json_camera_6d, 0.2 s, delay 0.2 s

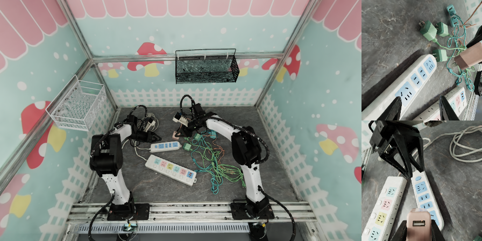R -20 80 897, -81 43 39, 14 -50 86, 26. L -146 116 924, 78 26 58, 61 -10 -78, 43. Camera 879, -1 -64 -77
{"right": {"position": [-0.020, 0.080, 0.897], "rotation": [-0.564, -0.752, -0.342, 0.141, -0.496, 0.857], "gripper": 0.026}, "left": {"position": [-0.146, 0.116, 0.924], "rotation": [0.144, -0.961, 0.237, 0.614, -0.101, -0.783], "gripper": 0.043}}

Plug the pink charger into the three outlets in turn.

{"right": {"position": [-0.034, 0.099, 0.906], "rotation": [-0.729, -0.514, -0.452, 0.010, -0.669, 0.744], "gripper": 0.000}, "left": {"position": [-0.157, 0.132, 0.929], "rotation": [0.174, -0.935, 0.309, 0.645, -0.129, -0.754], "gripper": 0.044}}
